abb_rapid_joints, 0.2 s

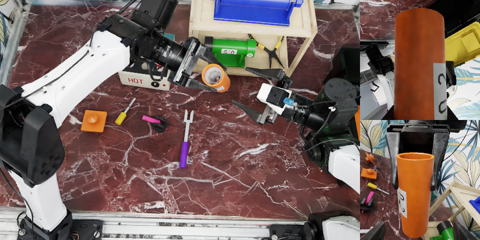R joints 9 70 27 38 -54 -33, 299 -118 223, 45 89 -7, 80 -37 48, 70. L joints -31 109 96 -41 61 -98, 309 -53 243, -23 -89 -40, 79 -41 46, 46. Camera -49 19 822, 41 0 -91, 2 -100 1
T_ROB_R: MoveAbsJ [9.4,69.9,26.6,38.5,-54.2,-33.3], vmax, fine, tool0;
T_ROB_R: g_MoveTo 69.7;
T_ROB_L: MoveAbsJ [-30.8,108.8,95.8,-40.9,60.7,-98.4], vmax, fine, tool0;
T_ROB_L: g_MoveTo 45.9;

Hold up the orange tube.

T_ROB_R: MoveAbsJ [9.6,70.5,25.7,38.9,-55.0,-33.0], vmax, fine, tool0;
T_ROB_R: g_MoveTo 69.9;
T_ROB_L: g_MoveTo 0.0;
